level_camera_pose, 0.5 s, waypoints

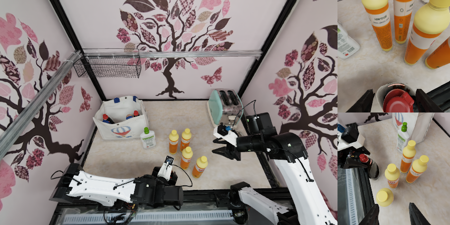R 200 533 262, -72 65 23, 31 1 95, 44. L -4 679 203, 27 67 69, 92 4 -39, 57. Camera 856, 0 76 64, 100 0 0
R550633315428565523531501595044 L499670301527567569592504461057

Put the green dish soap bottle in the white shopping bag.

R550633315428565523531501595045 L500669300530568567591500460058
